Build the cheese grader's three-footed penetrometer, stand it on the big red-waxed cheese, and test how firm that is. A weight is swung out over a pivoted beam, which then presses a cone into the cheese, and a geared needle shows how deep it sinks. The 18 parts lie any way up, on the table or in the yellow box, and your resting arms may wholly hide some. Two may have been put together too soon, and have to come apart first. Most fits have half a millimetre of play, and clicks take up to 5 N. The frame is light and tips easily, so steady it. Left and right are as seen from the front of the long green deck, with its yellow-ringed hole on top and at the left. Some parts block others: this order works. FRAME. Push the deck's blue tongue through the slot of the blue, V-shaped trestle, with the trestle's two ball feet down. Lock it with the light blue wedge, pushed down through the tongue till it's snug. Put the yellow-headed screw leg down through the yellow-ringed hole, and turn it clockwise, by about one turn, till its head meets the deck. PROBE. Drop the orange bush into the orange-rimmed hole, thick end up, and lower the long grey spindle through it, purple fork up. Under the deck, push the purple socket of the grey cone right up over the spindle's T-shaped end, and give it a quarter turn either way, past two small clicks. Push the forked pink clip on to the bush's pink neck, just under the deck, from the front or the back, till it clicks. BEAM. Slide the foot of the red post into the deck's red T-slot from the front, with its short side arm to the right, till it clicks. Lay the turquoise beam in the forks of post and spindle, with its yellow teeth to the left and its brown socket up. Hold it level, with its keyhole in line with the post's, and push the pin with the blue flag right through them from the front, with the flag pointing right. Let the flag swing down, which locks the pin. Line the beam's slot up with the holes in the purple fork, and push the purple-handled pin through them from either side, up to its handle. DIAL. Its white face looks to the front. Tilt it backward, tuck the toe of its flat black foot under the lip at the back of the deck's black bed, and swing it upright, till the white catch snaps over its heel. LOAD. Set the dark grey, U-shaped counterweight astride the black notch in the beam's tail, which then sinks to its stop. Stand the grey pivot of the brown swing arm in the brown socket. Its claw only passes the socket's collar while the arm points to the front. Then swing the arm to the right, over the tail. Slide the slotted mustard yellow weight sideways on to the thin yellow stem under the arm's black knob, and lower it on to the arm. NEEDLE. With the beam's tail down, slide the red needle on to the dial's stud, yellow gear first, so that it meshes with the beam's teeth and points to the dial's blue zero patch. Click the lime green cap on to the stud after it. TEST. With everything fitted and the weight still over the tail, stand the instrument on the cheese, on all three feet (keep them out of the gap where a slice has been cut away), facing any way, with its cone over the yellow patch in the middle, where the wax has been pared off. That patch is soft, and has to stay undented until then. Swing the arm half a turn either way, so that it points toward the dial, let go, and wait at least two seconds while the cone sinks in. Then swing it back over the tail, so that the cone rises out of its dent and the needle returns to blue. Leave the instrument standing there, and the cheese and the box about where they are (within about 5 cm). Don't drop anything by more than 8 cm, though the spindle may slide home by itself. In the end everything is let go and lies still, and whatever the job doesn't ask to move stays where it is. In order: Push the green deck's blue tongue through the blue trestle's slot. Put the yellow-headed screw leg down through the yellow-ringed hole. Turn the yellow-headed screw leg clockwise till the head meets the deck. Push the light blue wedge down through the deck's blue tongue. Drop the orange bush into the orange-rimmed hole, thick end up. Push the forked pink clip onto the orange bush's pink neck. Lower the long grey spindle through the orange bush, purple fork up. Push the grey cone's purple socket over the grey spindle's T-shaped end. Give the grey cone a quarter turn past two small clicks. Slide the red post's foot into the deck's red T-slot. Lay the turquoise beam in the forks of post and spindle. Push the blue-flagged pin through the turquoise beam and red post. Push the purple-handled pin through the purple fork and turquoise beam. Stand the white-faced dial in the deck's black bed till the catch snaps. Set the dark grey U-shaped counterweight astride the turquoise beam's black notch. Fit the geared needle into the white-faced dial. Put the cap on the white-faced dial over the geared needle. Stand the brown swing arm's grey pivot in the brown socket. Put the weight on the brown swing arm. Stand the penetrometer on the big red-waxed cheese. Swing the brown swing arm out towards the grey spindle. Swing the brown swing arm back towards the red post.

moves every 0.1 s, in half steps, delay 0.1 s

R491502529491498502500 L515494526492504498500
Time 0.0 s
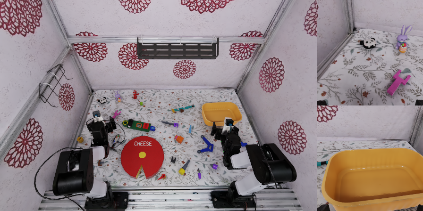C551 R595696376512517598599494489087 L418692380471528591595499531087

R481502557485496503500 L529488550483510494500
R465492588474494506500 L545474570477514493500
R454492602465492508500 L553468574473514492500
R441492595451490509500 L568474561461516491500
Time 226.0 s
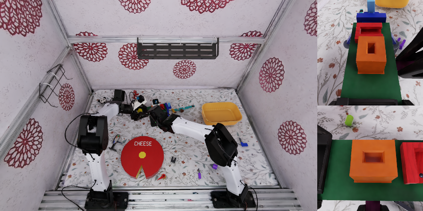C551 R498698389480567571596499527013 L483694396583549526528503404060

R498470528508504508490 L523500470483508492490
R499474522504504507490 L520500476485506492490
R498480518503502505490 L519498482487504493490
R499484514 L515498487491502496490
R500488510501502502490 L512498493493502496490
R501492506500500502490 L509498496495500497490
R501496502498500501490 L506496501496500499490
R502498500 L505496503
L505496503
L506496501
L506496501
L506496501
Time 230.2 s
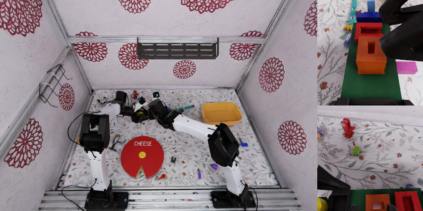C551 R495685395476556579597507524028 L483700393583553519528491404060

R516586465476494480500 L495454523523500497490
R515574471479496483500 L497458520519500496490
R509556478485496486500 L499464512515500497490
R505538487490498489500 L499470506511500498490
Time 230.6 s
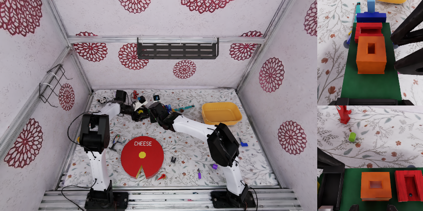C551 R497692392478562575597503526028 L484697395583551523528498404060

R504528493494498492500 L497482503
R503516497 L498496501
R502512499
R502506500
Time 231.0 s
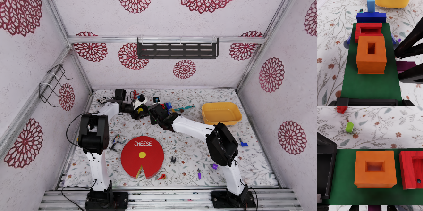C551 R498696391480566572597501526028 L484694396583549525527501404060

R500496502
R498492501
R497492503
R499492504
R499492504
R498492501
R498492501
R498492501
R498492501
R498494501
R498486500 L500500500
R499478496503502503500 L502498500500502498490
R501470486 L500498500
R506462475
R508456465 L500498500
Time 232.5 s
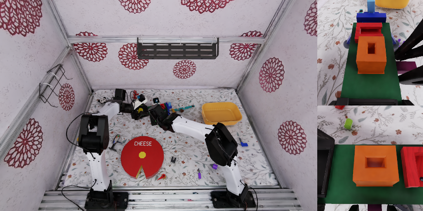C551 R498697390480567572596500526028 L484694396584549524527501404060

R511446460501502502500
R513442460
R517446461
R517464469 L487480505500498500490
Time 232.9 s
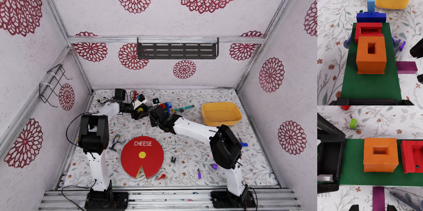C551 R498692386479566572596500528028 L484693396584549524527502404060

R515476479 L472462508500494500490
R513484487 L447464516500486500490
R513486489 L430476519500482500490
R528484492493490496500 L440504513498484500490
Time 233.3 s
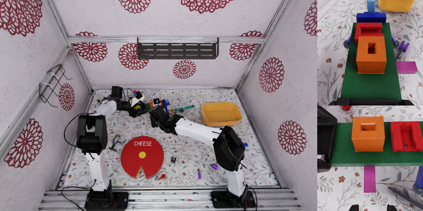C551 R499690383479566572596500527028 L478689399583548528531503405060

R542482495487474495500 L457530510496488501490
R559498501481452494500 L483530502496496501490
R576518509479436495500 L499530498
R585548507484416500500 L505532495
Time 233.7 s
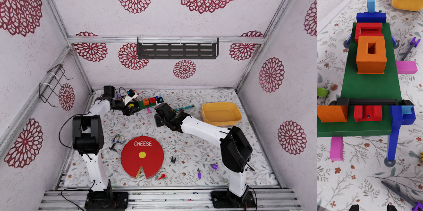C551 R506689383474571565593500537028 L470688401581548535538504407060

R576562501488400509500 L505532495
R566562499505392524500 L505532495
R555552501520388537500 L507530496
R541544499535394545500 L505530495
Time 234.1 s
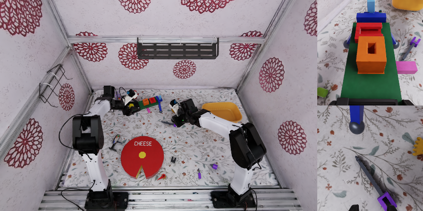C551 R527702386454577544574507566028 L470688401581548535538504407060

R530540503544402549500 L505528497
R512544501545420545500 L504522499
R508548494540434540500 L504518501
R494524490532454530500 L502512500
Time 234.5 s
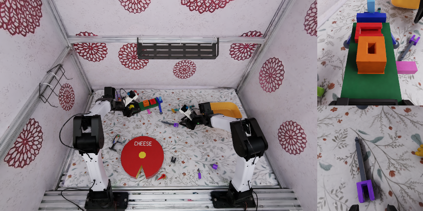C551 R537712387427561531544507589028 L470690401581548534537502407060

R487500493524468522500 L500506500
R485488494517478516500
R489492495509484512500
R493500494504490509500
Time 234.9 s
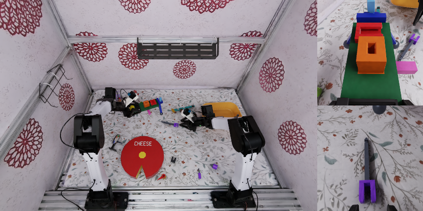C551 R537713387419552527532500595028 L471691401581548533537502407060

R495504495500492508500
R499506496499494506500
R501510496497496503500
R502506499
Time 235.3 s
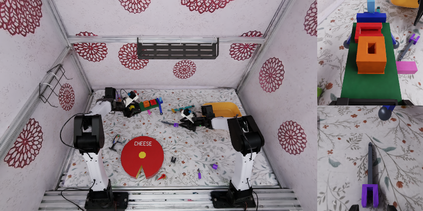C551 R536713387417549525528499596028 L471691401581548533537502407060

hold
hold
hold
R491512504499500496516
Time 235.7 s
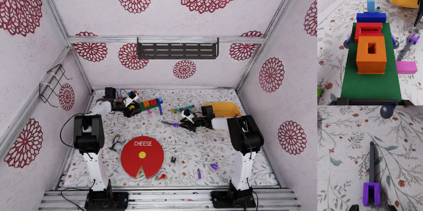C551 R536713386416549524527500596028 L471691401581548533537502407060

R481524504498500491516
R481524504498500491509
R476522507500502492500
R473518508501502494500
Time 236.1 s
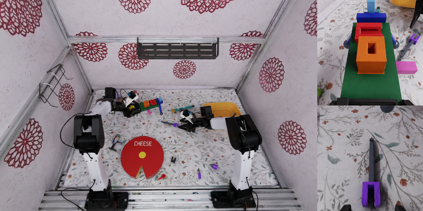C551 R535716386417550523527501596043 L471692401581548533537502407060

R476512513
R478510513
R480506516
R478506515
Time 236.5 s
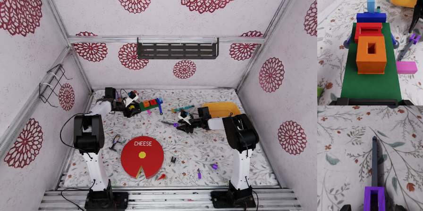C551 R533719387417551522526500597044 L471692401581549533537502407060

R480504514
R481506512
R481506512
R483504512
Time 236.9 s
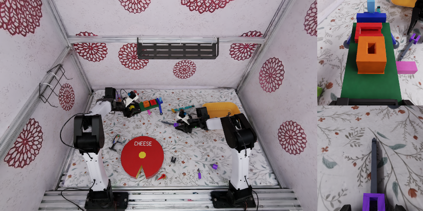C551 R531720387417551523526500597044 L471692401581549533537502407060

R485502511
R489500510
R489498510
R492498508
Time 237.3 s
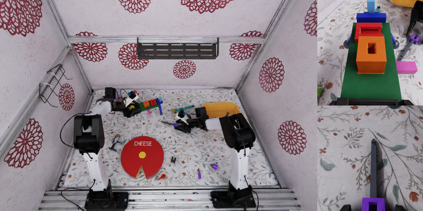C551 R530720388417551523526500596044 L471692401581549533537502407060

R492498508
R492498506
R495500505
hold
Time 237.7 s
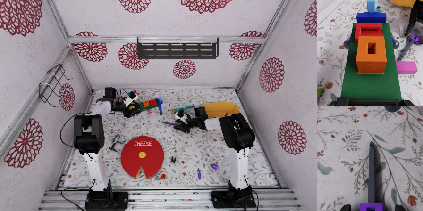C551 R529720389418552524527499596044 L471692401581549533537502407060

hold
hold
hold
R500498500500500500466
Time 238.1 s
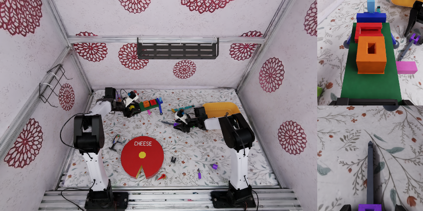C551 R528720389418552524528499596044 L471692401581549533537502407060

R500500498500500500466
R500498498500500500482
R500498498500500502489
R500500498500500500489
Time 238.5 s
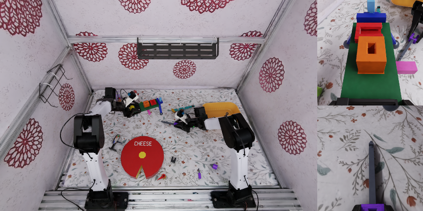C551 R528720389418552525528499596022 L471692401581549533537502407060

R500500498500498500489
R500476498
R500452498 L500498502
R513438478487506501490
R526424457477514503490
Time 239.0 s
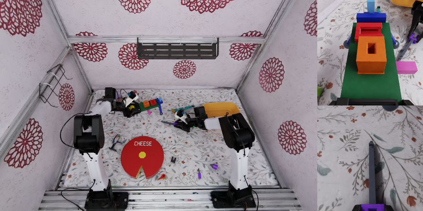C551 R529720389418553524528501596022 L471692401581549533537502407060

R535414445457528507490
R541422438439538506490
R544434442422548507490
R548446443412556506490
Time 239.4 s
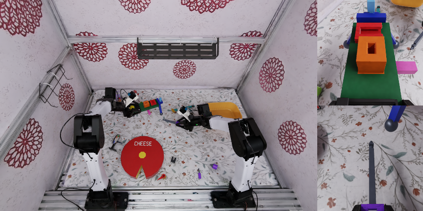C551 R531706382419554523538517591022 L471692401581549533537501407060

R548452443406562505490
R545450447405564505490
R542446452407566503490
R540440460409568504490
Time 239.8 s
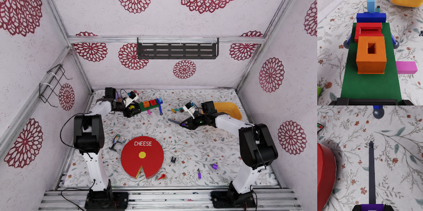C551 R536699375424561521559552562022 L471692401581549533537501407060

R537438463411570502490
R537438463411572502490
R537440463414574501490
R537442463414574499490
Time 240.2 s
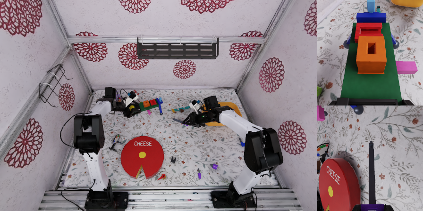C551 R539690372429568517570570515022 L471692401581549533537501407060

R537442463417576497490
R535440465417576497490
R535442465417578495490
R534444467417580495490
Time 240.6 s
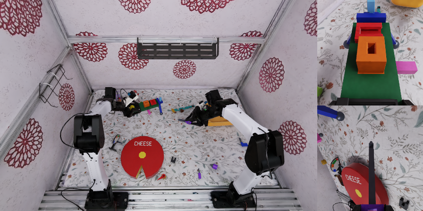C551 R542682370434574514567566464022 L471691401581549533537502407060

R534452469417582493490
R532464470416582491490
R528476476418580489490 L500480529500488498490
R527480480421576488490 L501458560500476498490
